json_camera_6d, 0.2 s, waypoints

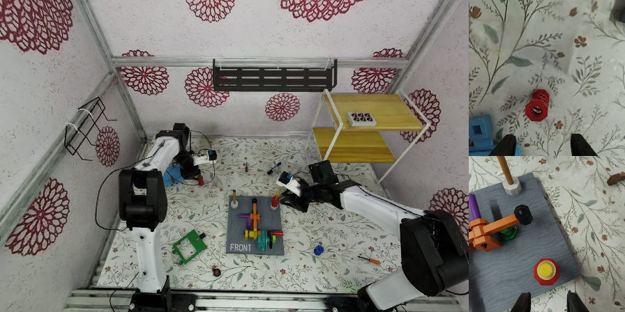R 187 157 815, -62 26 74, 42 -69 59, 33. L -156 71 901, 26 52 81, 26 78 -58, 43. Camera 833, -1 -65 -76
{"right": {"position": [0.187, 0.157, 0.815], "rotation": [-0.663, -0.677, -0.320, 0.419, -0.689, 0.591], "gripper": 0.033}, "left": {"position": [-0.156, 0.071, 0.901], "rotation": [0.930, -0.360, -0.070, 0.257, 0.776, -0.575], "gripper": 0.043}}

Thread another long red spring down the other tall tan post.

{"right": {"position": [0.187, 0.157, 0.815], "rotation": [-0.663, -0.677, -0.318, 0.419, -0.688, 0.592], "gripper": 0.032}, "left": {"position": [-0.160, 0.082, 0.903], "rotation": [0.936, -0.349, -0.051, 0.238, 0.732, -0.638], "gripper": 0.043}}
